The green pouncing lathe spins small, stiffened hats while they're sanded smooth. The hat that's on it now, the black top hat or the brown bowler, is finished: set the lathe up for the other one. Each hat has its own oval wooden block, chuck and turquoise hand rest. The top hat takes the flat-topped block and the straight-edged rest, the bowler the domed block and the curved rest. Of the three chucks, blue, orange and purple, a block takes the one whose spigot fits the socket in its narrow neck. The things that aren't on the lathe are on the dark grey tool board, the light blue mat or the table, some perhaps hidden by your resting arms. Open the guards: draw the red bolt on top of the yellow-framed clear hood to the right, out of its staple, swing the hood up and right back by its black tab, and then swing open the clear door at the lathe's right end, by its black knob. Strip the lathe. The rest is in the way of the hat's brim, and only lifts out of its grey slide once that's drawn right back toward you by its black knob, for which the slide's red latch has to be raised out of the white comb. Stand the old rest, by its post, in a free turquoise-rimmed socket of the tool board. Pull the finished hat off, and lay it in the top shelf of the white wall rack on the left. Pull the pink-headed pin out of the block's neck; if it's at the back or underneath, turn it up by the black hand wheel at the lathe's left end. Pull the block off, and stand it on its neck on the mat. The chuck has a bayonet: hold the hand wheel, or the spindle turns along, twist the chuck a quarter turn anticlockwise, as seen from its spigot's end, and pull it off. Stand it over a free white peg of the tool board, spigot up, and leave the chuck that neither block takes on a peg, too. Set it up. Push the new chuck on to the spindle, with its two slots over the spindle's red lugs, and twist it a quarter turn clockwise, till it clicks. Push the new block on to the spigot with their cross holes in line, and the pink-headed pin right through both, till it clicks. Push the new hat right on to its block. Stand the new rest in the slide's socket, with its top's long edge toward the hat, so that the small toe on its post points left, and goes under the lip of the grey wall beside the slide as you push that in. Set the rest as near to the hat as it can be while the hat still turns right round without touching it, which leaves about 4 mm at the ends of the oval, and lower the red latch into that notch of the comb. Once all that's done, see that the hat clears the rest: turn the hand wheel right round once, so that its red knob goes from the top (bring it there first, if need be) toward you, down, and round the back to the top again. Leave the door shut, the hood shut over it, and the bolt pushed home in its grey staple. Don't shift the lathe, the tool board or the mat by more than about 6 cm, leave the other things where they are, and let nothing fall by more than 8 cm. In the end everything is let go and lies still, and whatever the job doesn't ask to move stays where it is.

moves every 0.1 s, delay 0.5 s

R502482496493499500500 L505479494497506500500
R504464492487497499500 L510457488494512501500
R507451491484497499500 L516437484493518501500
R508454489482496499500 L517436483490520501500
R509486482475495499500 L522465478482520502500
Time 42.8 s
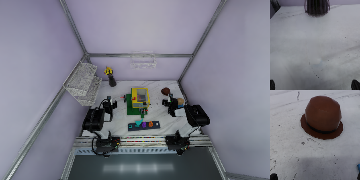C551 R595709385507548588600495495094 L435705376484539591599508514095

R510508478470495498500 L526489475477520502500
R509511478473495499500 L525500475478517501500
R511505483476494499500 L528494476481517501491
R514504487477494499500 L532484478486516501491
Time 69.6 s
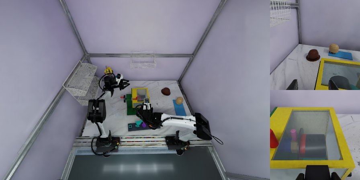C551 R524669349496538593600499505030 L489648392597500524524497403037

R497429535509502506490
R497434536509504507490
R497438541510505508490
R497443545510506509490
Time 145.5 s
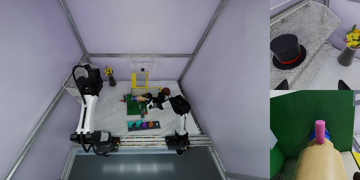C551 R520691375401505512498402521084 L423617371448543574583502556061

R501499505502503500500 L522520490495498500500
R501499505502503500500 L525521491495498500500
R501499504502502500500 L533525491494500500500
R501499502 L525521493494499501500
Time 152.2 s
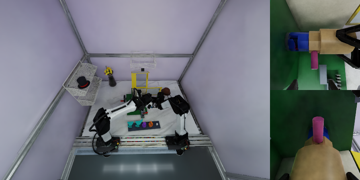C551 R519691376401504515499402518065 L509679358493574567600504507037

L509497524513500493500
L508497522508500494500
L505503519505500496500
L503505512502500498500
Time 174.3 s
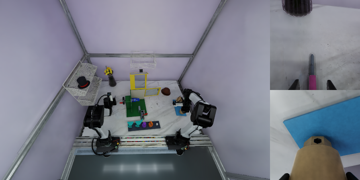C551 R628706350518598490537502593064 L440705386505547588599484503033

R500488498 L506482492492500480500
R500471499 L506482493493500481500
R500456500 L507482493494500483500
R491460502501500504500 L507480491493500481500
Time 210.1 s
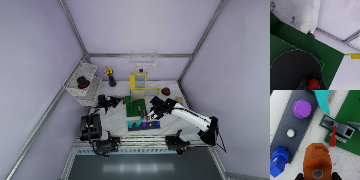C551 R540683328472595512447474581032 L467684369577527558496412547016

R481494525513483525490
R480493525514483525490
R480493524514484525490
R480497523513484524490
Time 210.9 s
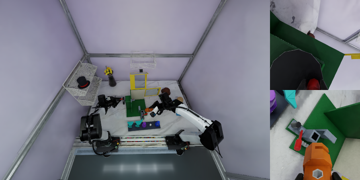C551 R536683343435574517447440560032 L467684369577527558496412547016

R485498519512486523490
R487498519513486522490
R487498518513486522490
R488498518513486522490
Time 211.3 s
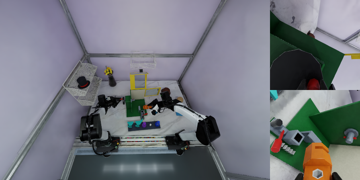C551 R533684350421559514453426549032 L467684369577527558496412547016

R488499519513486522490
R489499520513486523490
R489497520514486523490
R489494521514487523490
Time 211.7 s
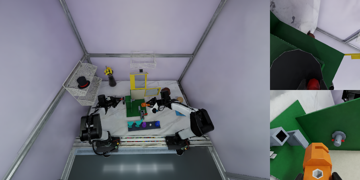C551 R530686357410543510463415538032 L467684369577527558496412547016

R490489519514488521490
R492488517513489518490
R493489514511491515490
R494491511509492512490
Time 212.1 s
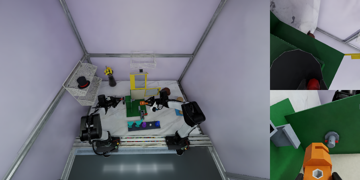C551 R527691363404526503476407529032 L467684369577527558496412547016

R497494506506494508490
R496496502505495506490
R495497501504496505490
R495501502502497504490
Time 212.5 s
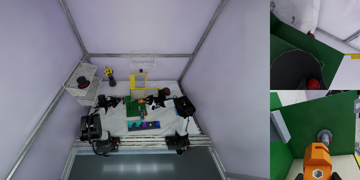C551 R523691370401510496490402518032 L467684369577527558496412547016

R494504500501498503490
R492504497
R490503496
R492503498
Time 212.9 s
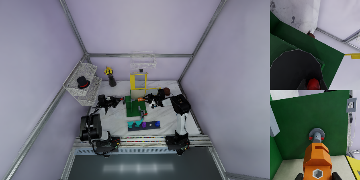C551 R521689373400503492496401512032 L467684369577527558496412547016

R495505500
R498506501
R500507501
R500507501
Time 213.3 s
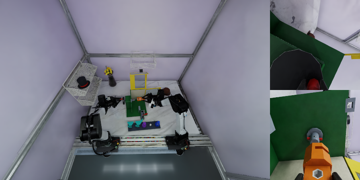C551 R519689373400501490498401511032 L467684369577527558496412547016

R500507501
R500506501
R500503500
hold
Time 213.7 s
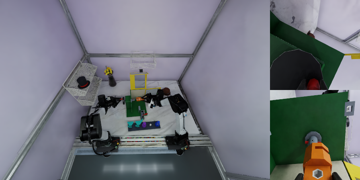C551 R518688373401501489498401510032 L467684369577527558496412547016

hold
hold
R500502499
R500502499
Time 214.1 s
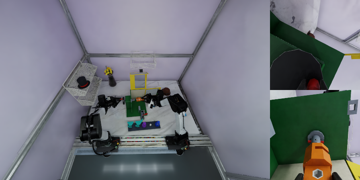C551 R518690373401501490498401511032 L467684369577527558496412547016

R497503498
R494503497
R493503496499501499490
R493503497
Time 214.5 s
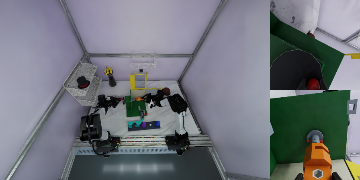C551 R518689373400501490498401510032 L467684369577527558496412547016

R493502499
R495501500
R497500501
hold
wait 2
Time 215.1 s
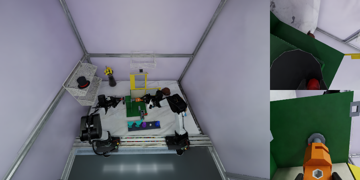C551 R515690372400501490498401512032 L467684369577527558496412547016

hold
hold
hold
R500498501
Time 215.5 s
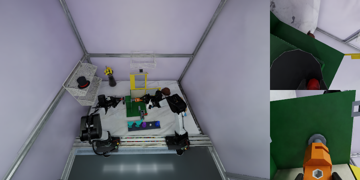C551 R514690372400501491498401512032 L467684369577527558496412547016

R500497501
R500497501
R500497501
R504496501
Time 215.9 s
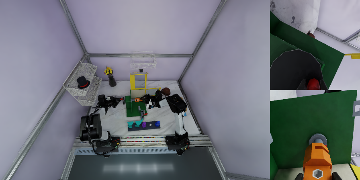C551 R514691372400502491497401512032 L467684369577527558496412547016

R506495502501500501490
R508494501
R507495501
R506495500
R502495498
R498495497
R496495497
R495495497
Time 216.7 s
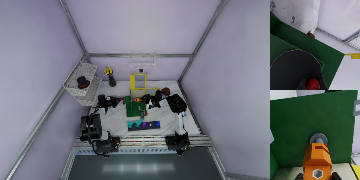C551 R515691372400502492497401512032 L467684369577527558496412547016

R496495498
R497495498
R498495499
R499495499
R499496499
R499496499
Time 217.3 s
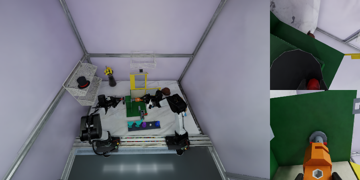C551 R515691372400502492497401512032 L467684369577527558496412547016

R499496499
R499497500
R500497500
R500498500
hold
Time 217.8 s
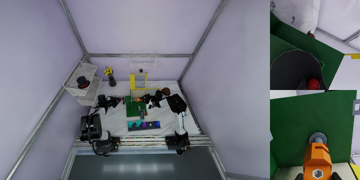C551 R515691372400501491498401512032 L467684369577527558496412547016

hold
R497499499
R494499499
R494499499
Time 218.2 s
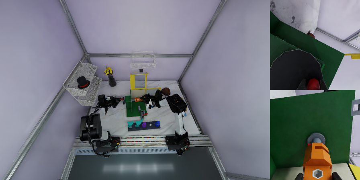C551 R514690372400501491498401511032 L467684369577527558496412547016

R493500500
R493500500
R493500500
R493500500
R494500500
R494500500
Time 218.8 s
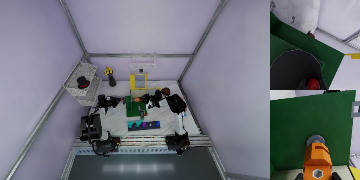C551 R513690372400501491498401511032 L467684369577527558496412547016

R494500500
R494500500
R495499500
R496499500
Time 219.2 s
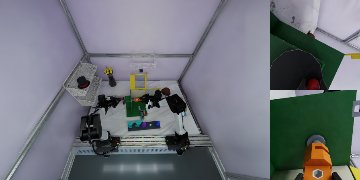C551 R513690372400501491498401512032 L467684369577527558496412547016

R497499500
R492499500
R488499500
R486499499
R486499499
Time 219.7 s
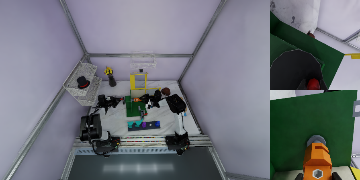C551 R512690372400501491498401512032 L467684369577527558496412547016

R489499500503500501490
R493500501503500501490
R494499501503500501490
R492499500503499501490
R495499501503499501490
R497499501503499501490
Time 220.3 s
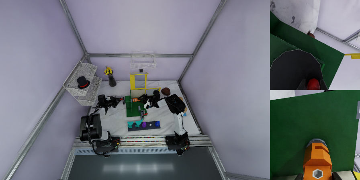C551 R508690371400502492497401513032 L467684369577527558496412547016

R497500501503500501490
R497499501503500501490
R497499501487500500490
R497499501471500499490
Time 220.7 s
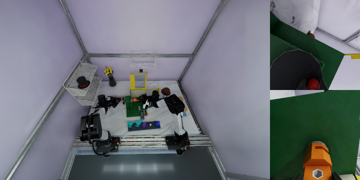C551 R506690371400502492497401513032 L467684369577527558496412547016

R497499501457500497490
R497499501449500496490
R497500501445500496490
R497500501443500496490
R497500501442500496490
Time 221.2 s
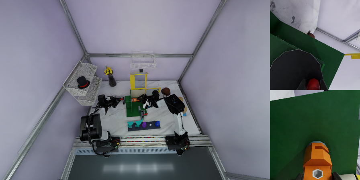C551 R506690371400502491496403523032 L467684369577527558496412547016

R497500500442500496490
R497500500442500496490
R497500500442500496490
R497500500443500496490
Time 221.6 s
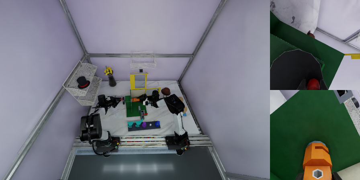C551 R506690371400502491493426567032 L467684369577527558496412547016

R497500500443499496490
R497500500459499497490
R497500500475499498490
R497500500489500500490
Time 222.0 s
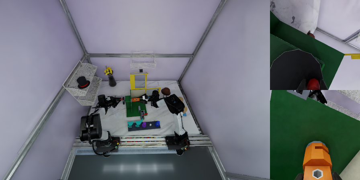C551 R506690371400501491491475596032 L467684369577527558496412547016

R497500500494500500490
R497500500497500500490
R497500500
R498500500
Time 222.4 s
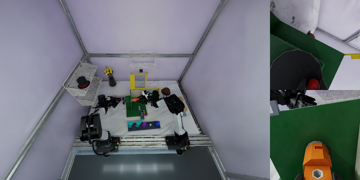C551 R506690371400501490491520598032 L467684369577527558496412547016

R498500500
R497500500
R498500500
R498500500503500501490
